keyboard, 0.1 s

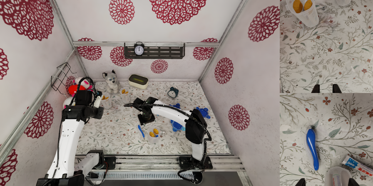R 39 762 366, -6 100 6, 94 3 34, 47. L -247 618 368, 5 85 52, 97 8 -21, 15. Camera 879, 0 77 64, 100 0 0

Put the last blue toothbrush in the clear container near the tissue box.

R> a5 f4 s4 L> a1 f1 s1 x1
